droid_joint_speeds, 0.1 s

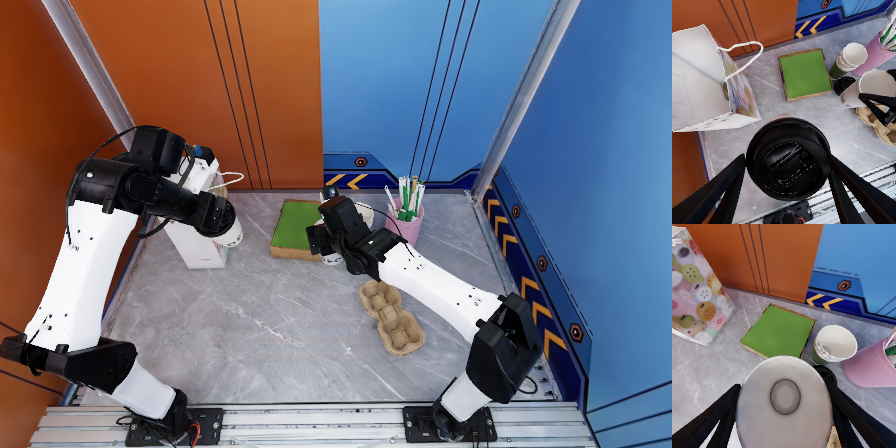R joints 41 90 79 -27 18 13, 377 -42 241, 76 26 -59, 33 -94 1, 88. L joints -15 92 122 -88 3 3, 327 211 355, 52 -17 -83, -32 -95 0, 81. Camera -137 -47 858, 65 -1 -76, -1 -100 0

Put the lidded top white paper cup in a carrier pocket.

[0.46, -0.16, -0.67, 0.45, 0.16, 0.15, 0.09, -0.07, 0.17, -0.73, 0.21, 0.00, 0.00, 0.19]
